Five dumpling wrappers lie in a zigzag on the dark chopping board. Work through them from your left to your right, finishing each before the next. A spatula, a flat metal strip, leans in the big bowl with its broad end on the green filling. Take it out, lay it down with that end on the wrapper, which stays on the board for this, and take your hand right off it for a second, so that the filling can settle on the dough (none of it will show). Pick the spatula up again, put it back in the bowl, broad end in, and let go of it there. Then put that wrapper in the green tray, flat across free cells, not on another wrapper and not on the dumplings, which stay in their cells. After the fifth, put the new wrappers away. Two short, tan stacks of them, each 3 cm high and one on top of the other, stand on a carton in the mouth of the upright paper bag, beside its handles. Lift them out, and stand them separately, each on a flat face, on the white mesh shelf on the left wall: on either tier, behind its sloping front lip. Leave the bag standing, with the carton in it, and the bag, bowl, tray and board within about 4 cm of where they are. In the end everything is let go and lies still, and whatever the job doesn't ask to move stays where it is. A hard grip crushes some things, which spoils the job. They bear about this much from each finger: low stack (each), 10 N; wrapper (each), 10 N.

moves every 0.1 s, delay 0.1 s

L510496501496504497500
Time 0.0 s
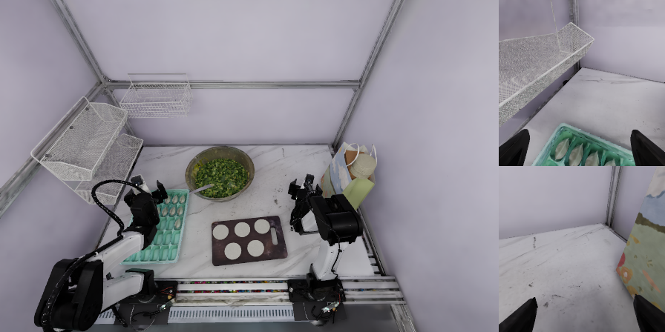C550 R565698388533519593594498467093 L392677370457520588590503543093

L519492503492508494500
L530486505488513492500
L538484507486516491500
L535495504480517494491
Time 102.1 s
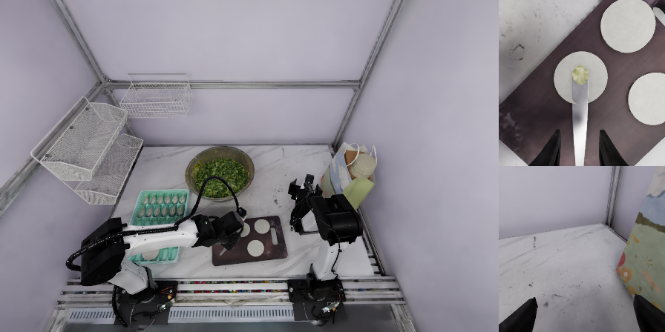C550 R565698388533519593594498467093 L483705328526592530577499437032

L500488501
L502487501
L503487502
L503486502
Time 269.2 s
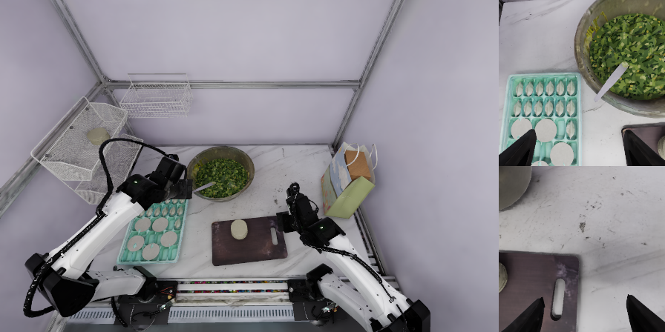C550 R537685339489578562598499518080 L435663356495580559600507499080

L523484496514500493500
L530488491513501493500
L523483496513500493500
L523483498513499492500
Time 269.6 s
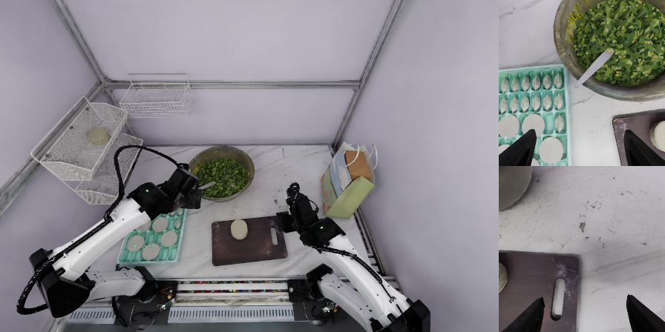C550 R537685339489578562598499518080 L443668350498581559599508493080

L526485497513499492500
L532491492512501492500
L526488497511500492500
L526490499511499491500
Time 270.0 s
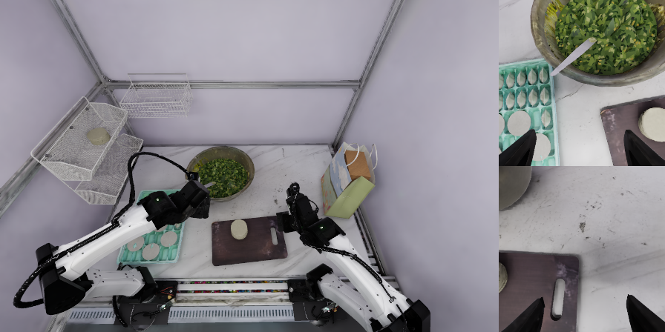C550 R537685339489578562598499518080 L451672344501581559599507487080

L529493498510500491500
L535497494510501491500
L529492498509500491500
L529493500509500490500
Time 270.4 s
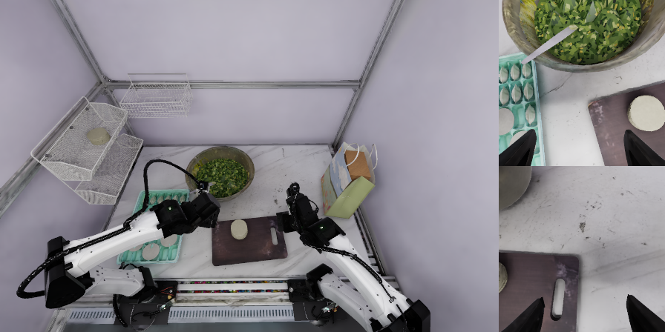C550 R537685339489578562598499518080 L458678339504581558598508482080

L531496500509500490500
L536502496508502490500
L530497499508501490500
L530497501508501489500
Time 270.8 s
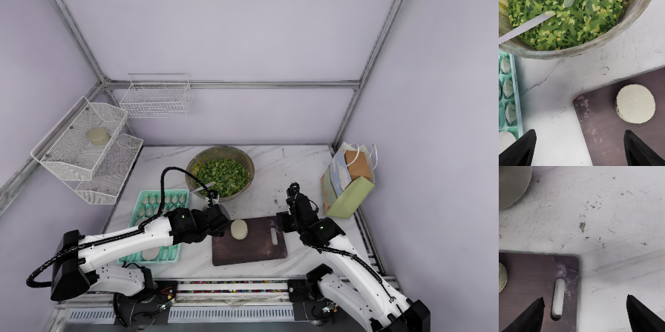C550 R537685339489578562598499518080 L465685335506582557597508477080

L533499501508501489500
L538506498508503489500
L531500501508501490500
L530498503508501489500
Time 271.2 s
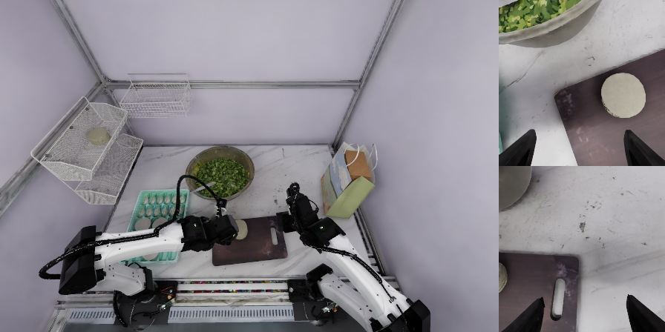C550 R537685339489578562598499518080 L471693331509583555596508472080

L532495505508501488500
L532499504507502488500
L527495505507501489500
L525491506507500489500
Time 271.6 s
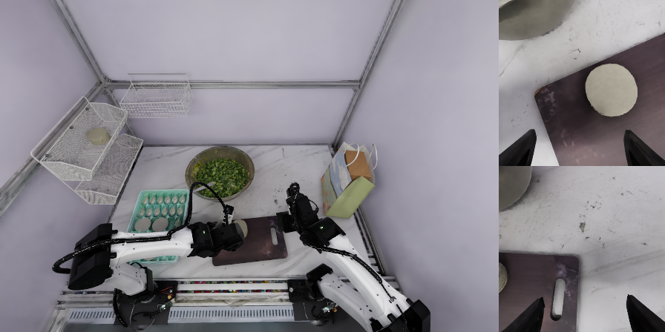C550 R537685339489578562598499518080 L476699329511583555595508469080

L526489506506500488500
L525490505506500489500
L522490505506500490500
L521489505506500489500
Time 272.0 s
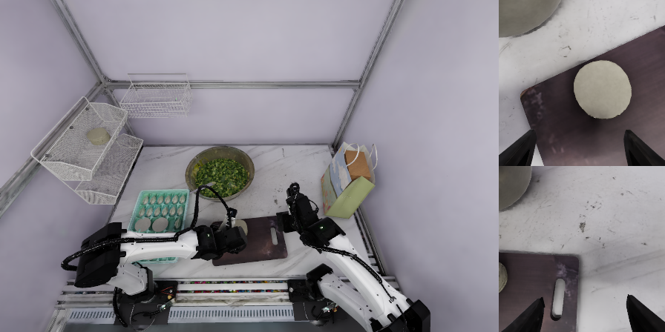C550 R537685339489578562598499518080 L479702329513582555594507467080

L521488505505500489500
L521487506505500490500
L522487505505500490500
L521487505505500490500
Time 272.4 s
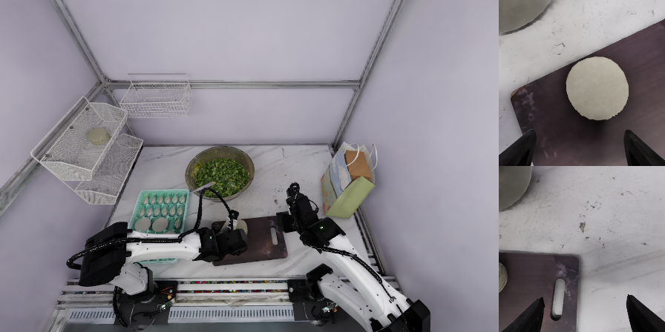C550 R537685339489578562598499518080 L480705328514582555594506466080

L519484505505500490500
L517482506505500490500
L516481506505499490500
L516481506505499490500
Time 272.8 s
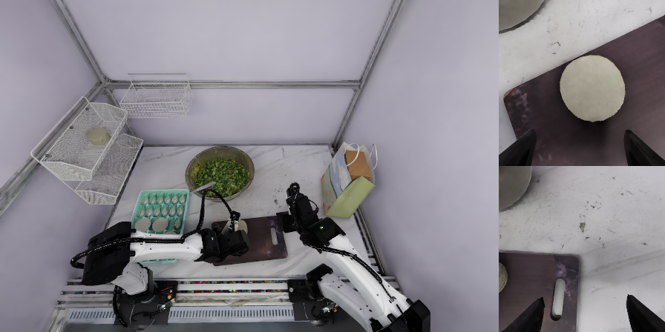C550 R537685339489578562598499518080 L481706328515582555594506466080

L516481506505499490500
L515481506505499491500
L513482506504499492500
L510484506504499493500
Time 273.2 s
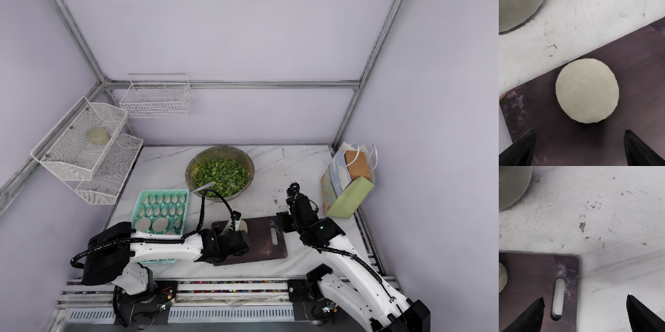C550 R537685339489578562598499518080 L483705328518581556594503466080

L508485505504499494500
L506486505503499495500
L504490503502499497500
L502495502
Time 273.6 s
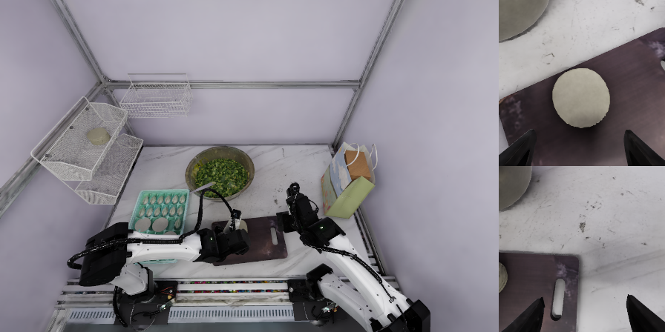C550 R537685339489578562598499518080 L485701329522578558594499466080

hold
L499502500
L499502499
L499502499
L499502499
L499502499
L499502499
L499502499
L499502499
L499502500
L501507507
L502513514
L504520517
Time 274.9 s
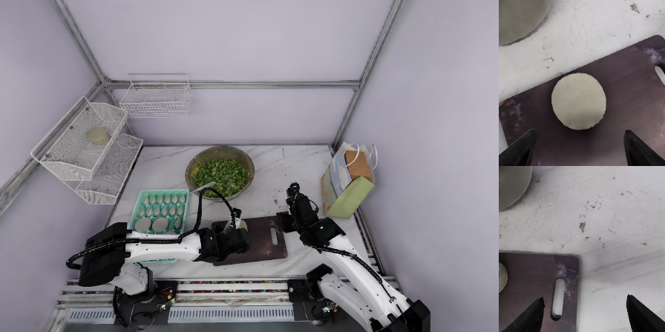C550 R537685339489578562598499518080 L486701330522578559594499467080

L505526517
L506525511
L504523506499503500500
L502517502498503500500
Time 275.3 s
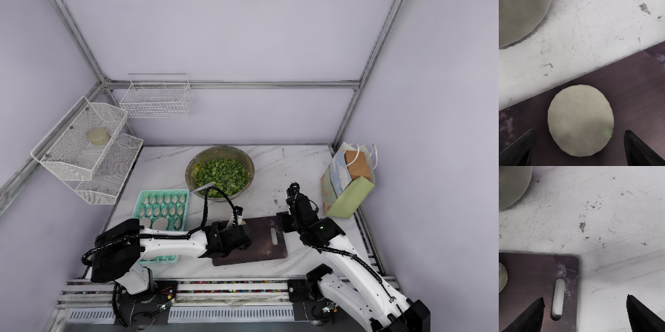C550 R537685339489578562598499518080 L487707335520577560595500468080

L501513501498503500500
L500511500498502500495
L499511499497502501495
L498512499497502501495
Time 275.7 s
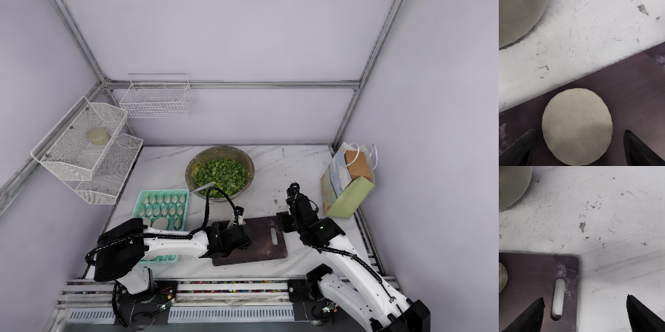C550 R537685339489578562598499518080 L488707335522576561595499468076

L497512498497502502495
L497511498497502501495
L499507498498501501495
L501502499499501500495
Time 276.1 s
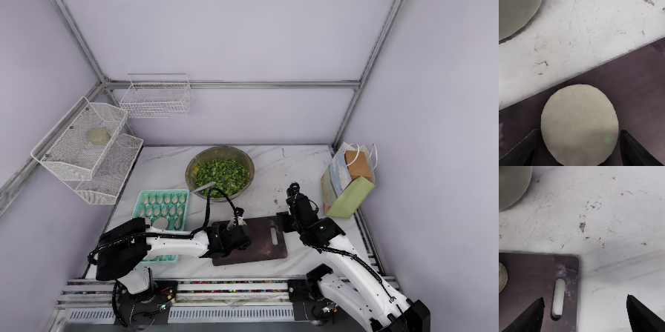C550 R537685339489578562598499518080 L487710335521578559594499466070

L500501500500500500495
L500500500500500500495
L500500500500500500495
L500500500500500500495
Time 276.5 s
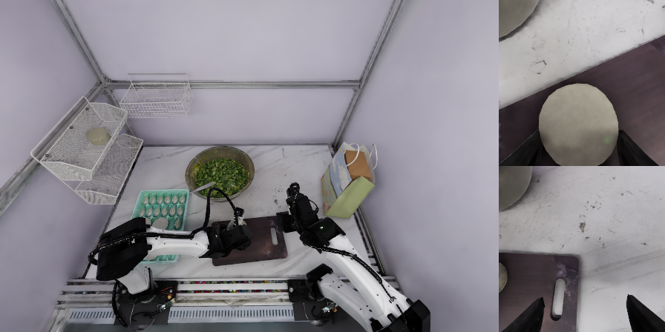C550 R537685339489578562598499518080 L487710335522578559594499466065

hold
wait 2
L500493500
L500485500
L500478500
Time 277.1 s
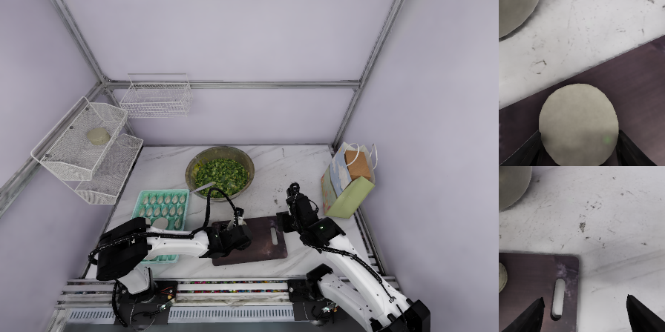C550 R537685339489578562598499518080 L487710335521578558594500466064

L500472500
L501469501
L503468503502499497500
L504472503502499496500
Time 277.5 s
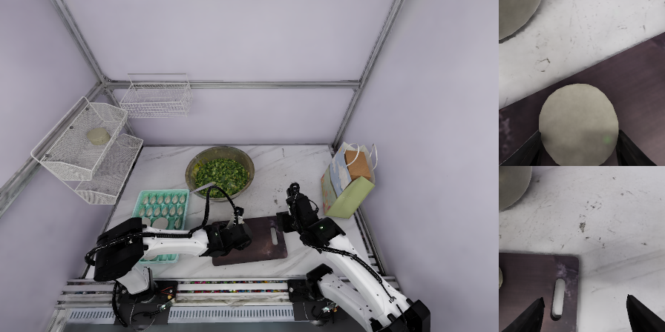C550 R537685339489578562598499518080 L486707334519580557594502465064

L504477503502499496500
L504480503502499496500
L505480504503499496500
L506479504503499495500
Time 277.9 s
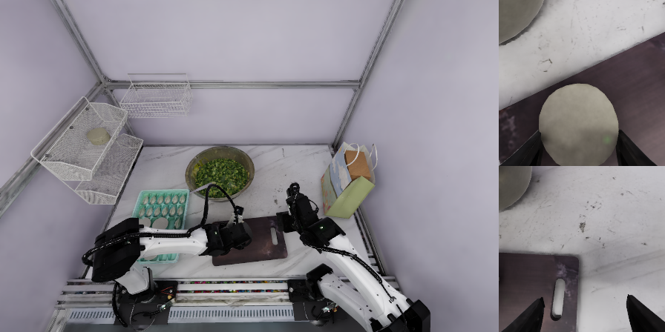C550 R537685339489578562598499518080 L486706334519581556594502465063

L505481504503499495500
L503487503503499497500
L500495502
hold
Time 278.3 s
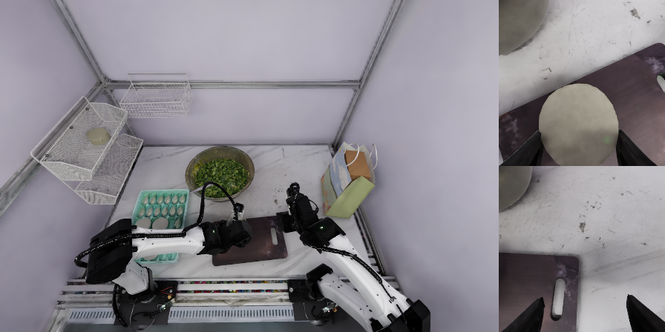C550 R537685339489578562598499518080 L487701335523579557594498465063

L499501502
hold
hold
hold
hold
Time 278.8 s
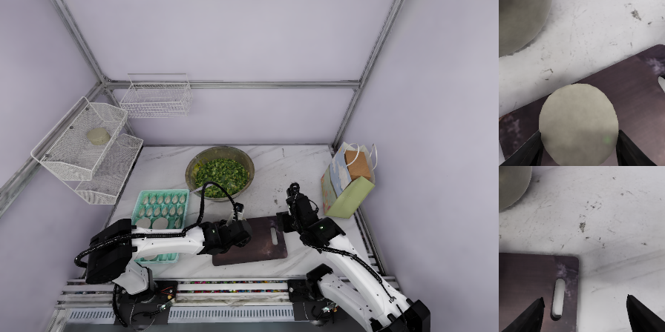C550 R537685339489578562598499518080 L487701335522578558594499466063

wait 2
L501502500
L495493501500499500500
L490484503500497500500
L480467507501494500500
